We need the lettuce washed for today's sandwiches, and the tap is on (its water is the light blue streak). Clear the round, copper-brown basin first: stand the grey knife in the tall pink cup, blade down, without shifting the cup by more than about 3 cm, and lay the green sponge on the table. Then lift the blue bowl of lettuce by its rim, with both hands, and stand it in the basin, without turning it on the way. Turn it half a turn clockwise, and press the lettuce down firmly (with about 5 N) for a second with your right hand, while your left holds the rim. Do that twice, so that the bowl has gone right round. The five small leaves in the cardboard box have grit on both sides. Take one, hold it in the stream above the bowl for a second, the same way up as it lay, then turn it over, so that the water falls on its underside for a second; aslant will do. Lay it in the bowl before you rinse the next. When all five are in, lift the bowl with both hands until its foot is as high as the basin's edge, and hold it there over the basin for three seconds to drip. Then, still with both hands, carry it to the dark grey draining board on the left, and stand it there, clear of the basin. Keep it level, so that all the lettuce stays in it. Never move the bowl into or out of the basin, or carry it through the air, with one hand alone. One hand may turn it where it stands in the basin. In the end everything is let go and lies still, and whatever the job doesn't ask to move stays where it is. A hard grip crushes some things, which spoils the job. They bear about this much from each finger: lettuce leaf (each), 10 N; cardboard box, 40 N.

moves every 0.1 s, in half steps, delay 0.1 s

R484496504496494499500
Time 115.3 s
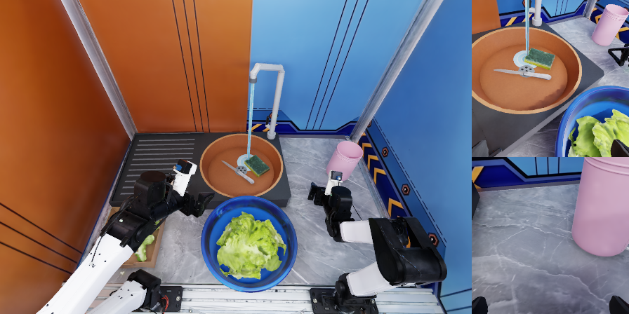C550 R589698376515539591599501483094 L473655347560546566578486439094

R468490505491488498500
R443480511485476495493
R420466518480468492493
R438472514484474493500
R434488509478472493494
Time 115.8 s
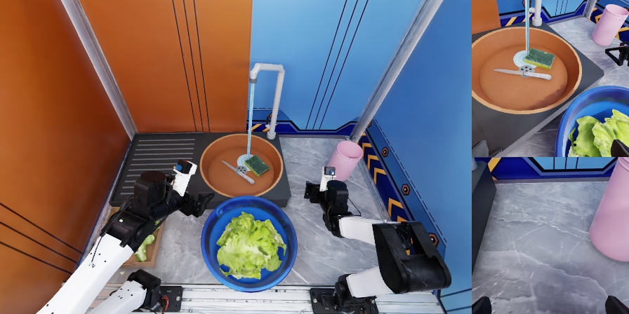C550 R581695378506544589600499493087 L473655347560546566578486439094

R431504501471470490494
R437500504475474491500
R428496508478470493494
R426506506473470490494
R435510504475474491500
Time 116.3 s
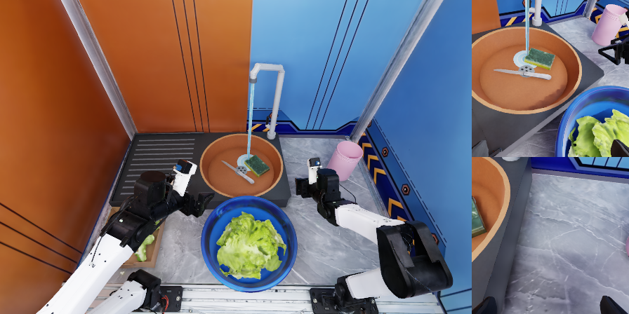C550 R569692380494555583599495511078 L473655347560546566578486439094

R430510506474470492494
R428514506471470490494
R436512506475472491500
R425512505475470491493
R425516503473468490493
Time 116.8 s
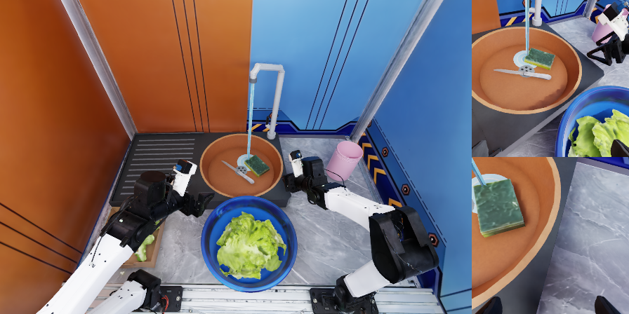C550 R555692384483566573595493529070 L473655347560546566578486439094

R431514503475472491500
R425516505474470492493
R424520501471470490493
R429520502475472491500
R430522497475472491492
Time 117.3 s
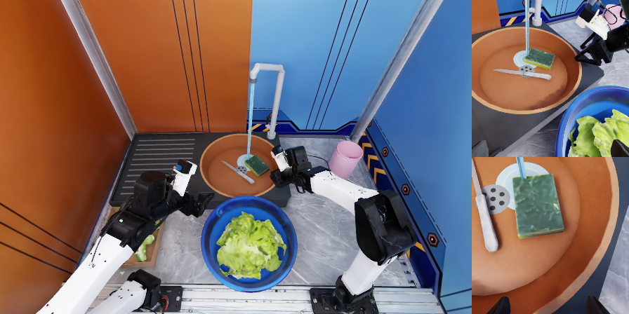C550 R540694388475576559588494546059 L473655347560546566578486439094

R439524491475474491492
R442522497477476491500
R448520495480478492500
R467518489485484495500
R473516488485486495494
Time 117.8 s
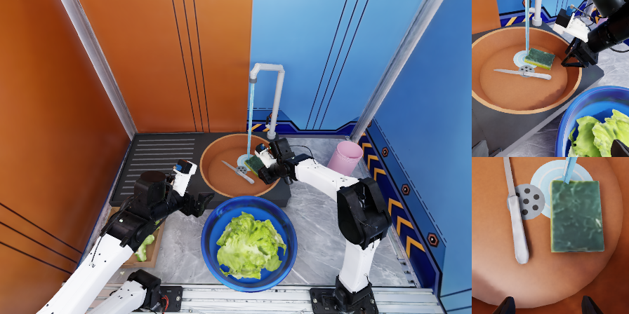C550 R529696390471583547581496559051 L473655347560546566578486439094

R475514489487488497494
R472512496489488496500
R472512494489488498500
R476512493489490498500
R476512493489490498500
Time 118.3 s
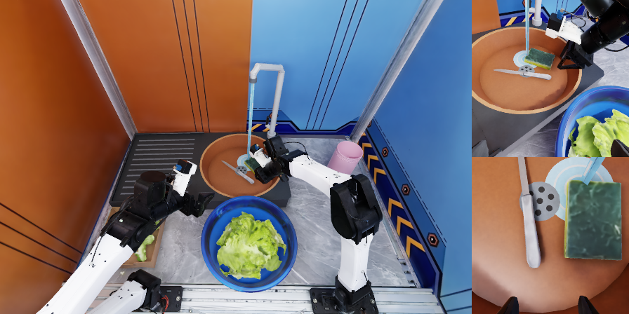C550 R525697390470586541578497563046 L473655347560546566578486439094

R474512496491490498500
R478510495491492498500
R484510491494494499500
R490508492494494499500
R492506492496496499500
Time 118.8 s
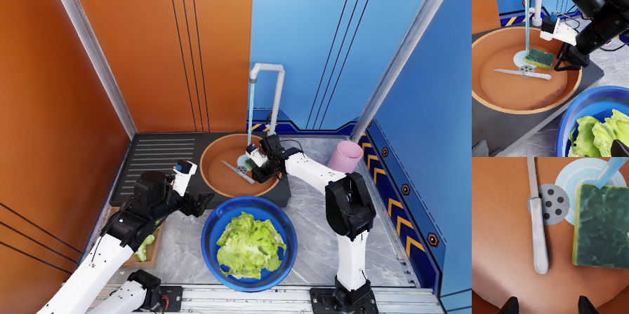C550 R522698390469587538576499565046 L473655347560546566578486439094

R492506494496496499500
R493506495
R493506495
R497504497
hold
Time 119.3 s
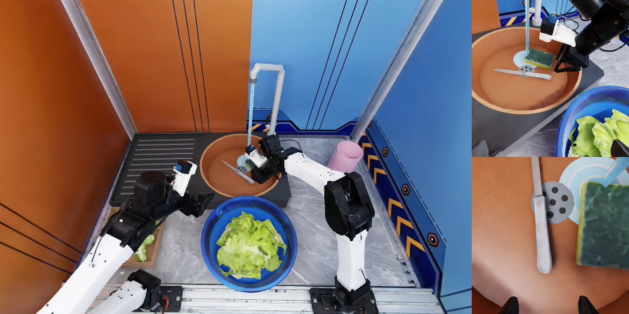C550 R521699389469588536575499566046 L473655347560546566578486439094

hold
hold
hold
R488518509498498498500
R475538518497496497500
R466556524495494495500
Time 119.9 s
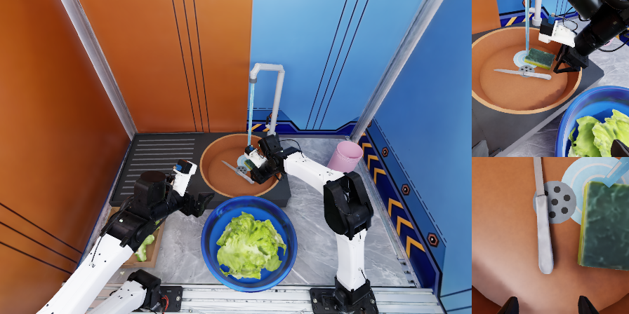C550 R520700390469588535574500567046 L473655347560546566578486439094

R469560517495494495500
R477544515495496495500
R485530514
R487520515
R490522512
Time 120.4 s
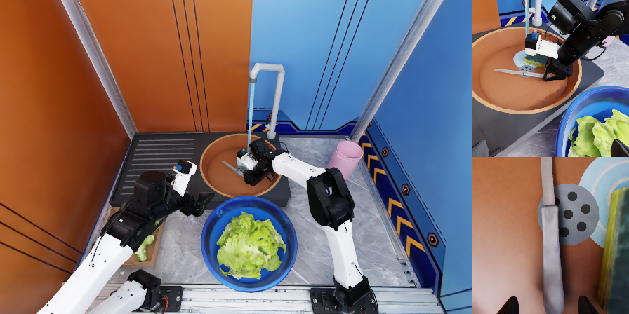C550 R515710393470591530572501570046 L473655347560546566578486439094

R494520510
R494518510
R492512512
R491512514
R491514516
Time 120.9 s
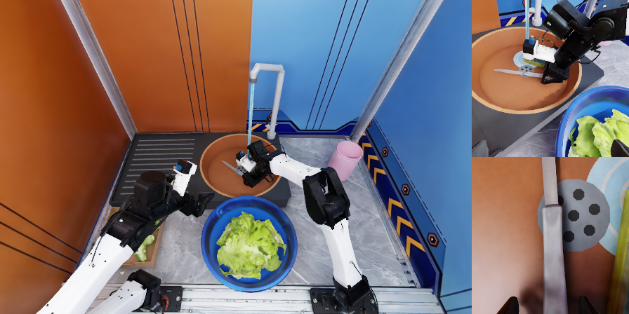C550 R514714394471591529571501570046 L473655347560546566578486439094

R493516516
R495510513
R496508511
R499508506
R499508506
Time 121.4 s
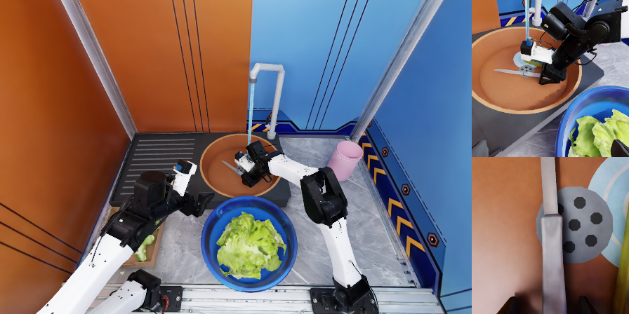C550 R513716395470591529571501570046 L473655347560546566578486439094

R499508504
R499508504
R501508504
R502508502
R504508499
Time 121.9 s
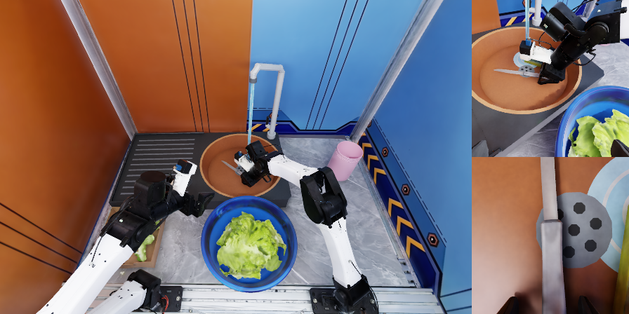C550 R512716396470590531571500570046 L473655347560546566578486439094

R504508499
R503506497
R503506497
R503506497
R503506497
R502498498
R500488500
R498488500498500498495
R500488500498500498495
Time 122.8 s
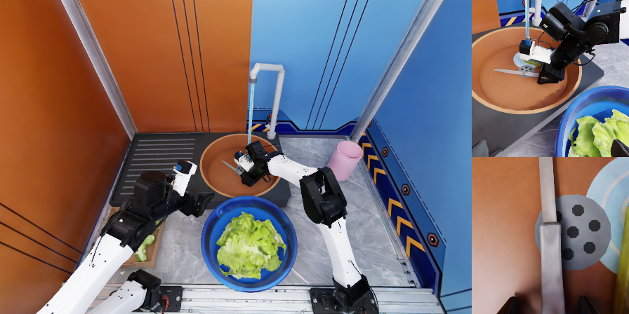C550 R512716396470590531572500570045 L473655347560546566578486439094

R500488498500500500490
R499488496500500500490
R502488498500500500490
R502488498500500500490
R502488498500500500490
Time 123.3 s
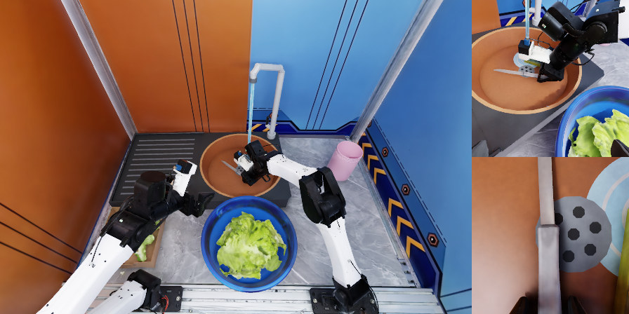C550 R511716396470590531572500570029 L473655347560546566578486439094

R502488498500500500490
R502490500500500500490
R502488500500500500495
R502490500500500500495
R502490500500500500495
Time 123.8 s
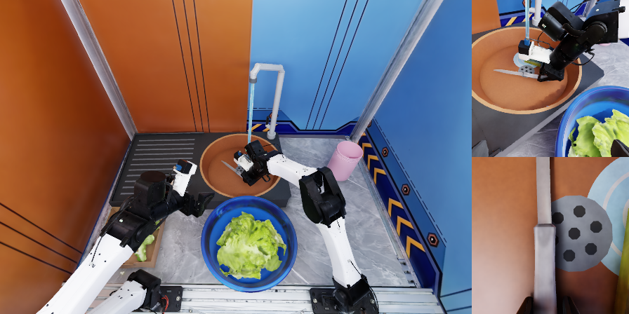C550 R511716396470591530572500570023 L473655347560546566578486439094

R502490500500500500505
R500492500
R500492500
R500492502
R500492502
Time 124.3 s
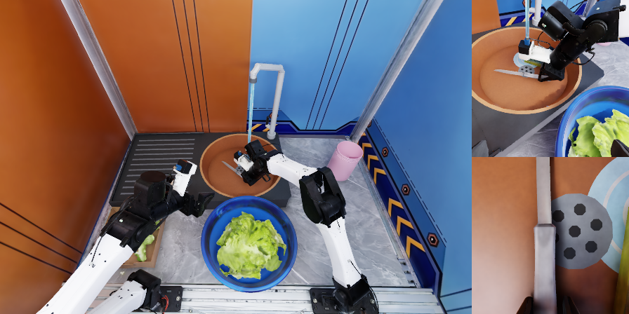C550 R512715396470591530572501570023 L473655347560546566578486439094

R498494502
R498494500
R498494502
R498494502
R498494502
R498494502
R498494502
R498494502
R500472500
R504450499
R514426497506498499500
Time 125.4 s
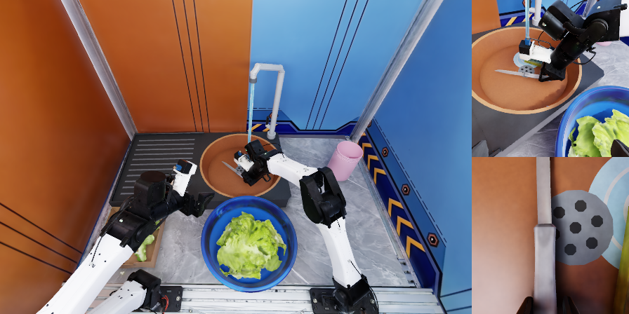C550 R512715395471592528572501570023 L473655347560546566578486439094

R520408500509496496500
R557404497514492482500
R590410498518488469500
R620418497517486459500
R634426494516484451500
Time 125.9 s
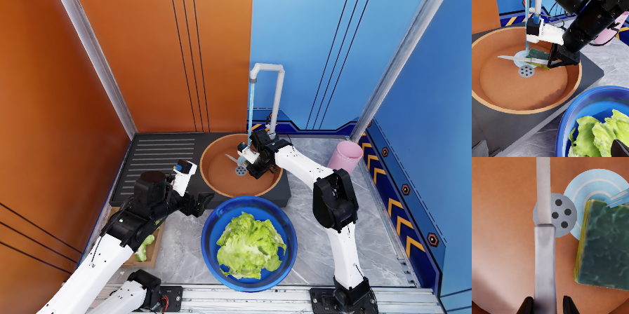C550 R520696394477591534569491572023 L473655347560546566578486439094

R635436490513482448500
R630440487510480444500
R628440486508480443500
R628434487505482441500
R629426491505482441500
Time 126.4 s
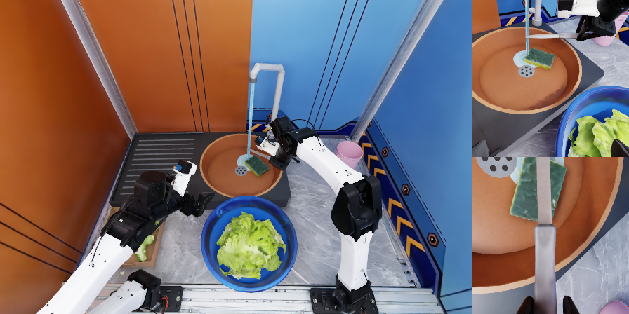C550 R544679392500591542555465576023 L473655347560546566578486439094

R628416496506482443500
R628410496504484444500
R628410494501486442500
R628412494499486441500
R627416492495488440500
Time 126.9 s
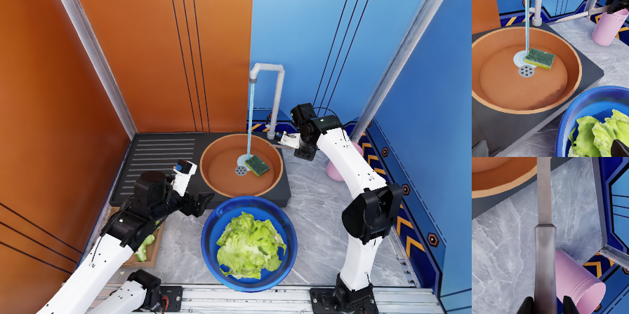C550 R567662392524585547534447578023 L473655347560546566578486439094

R629418491491490441500
R631416491489492441500
R633424491484494440500
R634434492478496439500
R618454498475498444500
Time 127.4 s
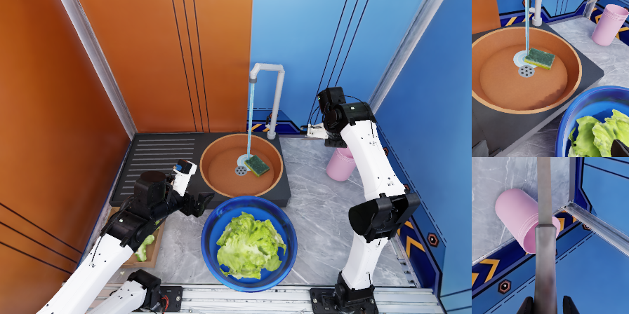C550 R592642389548573548512440579023 L473655347560546566578486439094

R605472503473500451500
R594490506470500456500
R566506510474500467500
R566504510475502471500
R566502512477502472500
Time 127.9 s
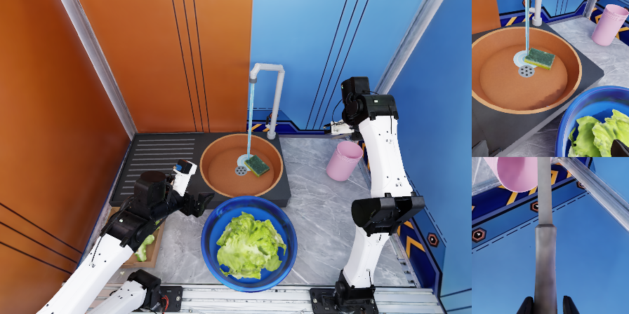C550 R610631387565563542498446584023 L473655347560546566578486439094

R571502515477504472500
R566508512478504474500
R551512515481504480500
R541516517482502484500
R537516518484502485500
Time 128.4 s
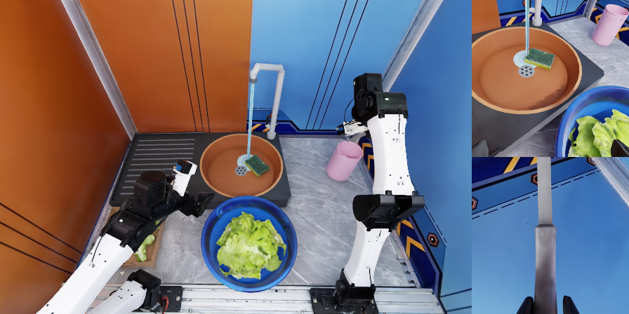C550 R620627386573558537493453588023 L473655347560546566578486439094

R535520517485504487500
R532522515487504489500
R531522518487504489500
R531524520487504489500
R531522520490504490500
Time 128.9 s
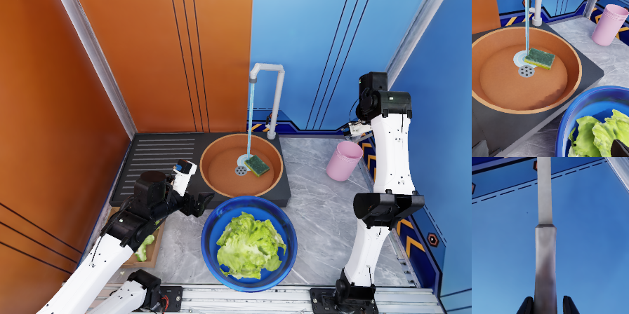C550 R624626385575556534491458590023 L473655347560546566578486439094

R526522523492504492500
R520522526494504493500
R516524527494504493500
R514524526495504495500
R514524524495504495500
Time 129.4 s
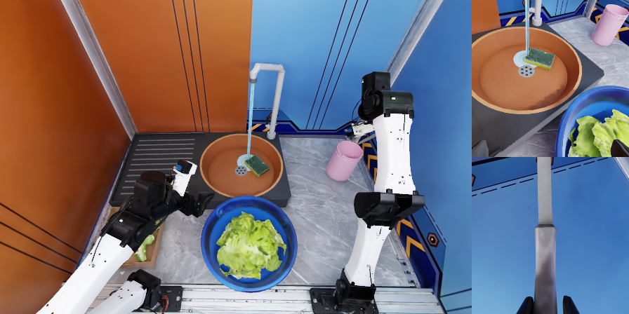C550 R626626385577555532491460591023 L473655347560546566578486439094

R514524524495504495500
R510524518495502495500
R507514513
R504504507
R502486500
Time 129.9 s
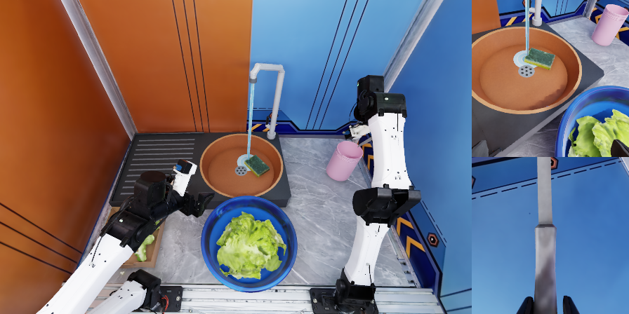C550 R628631388578555529491464593023 L473655347560546566578486439094

R501484496
R499486494
R498488492
R498488492
R498490492
R499492494
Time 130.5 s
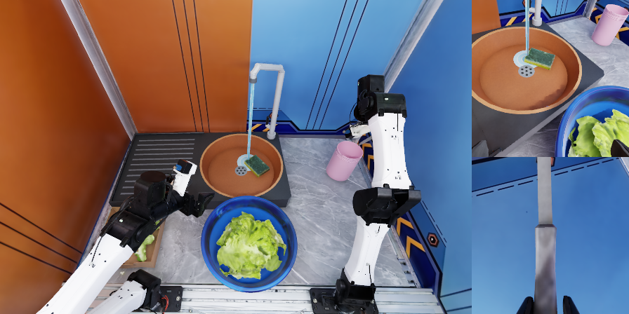C550 R628630389579554530491463592023 L473655347560546566578486439094

R499496496
hold
R498508502
R498508502
R498508502
R498506502
R498506502
